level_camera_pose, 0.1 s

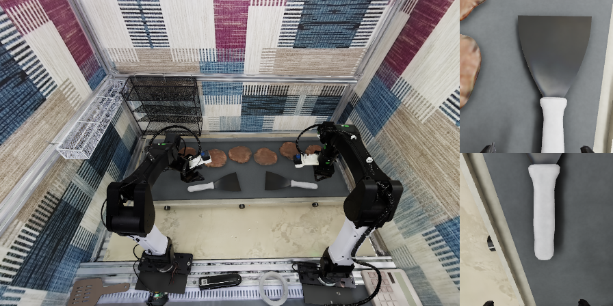R 377 693 457, 2 100 -1, 19 1 98, 55. L -125 719 473, 58 80 16, 25 2 -97, 55. Camera 865, 1 77 63, 100 -1 0
R594673364502600499519501598055 L469680368558580516525502403055

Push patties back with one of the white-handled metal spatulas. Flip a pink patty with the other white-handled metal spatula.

R594673364502600499519500598055 L469679365558580512522498403056
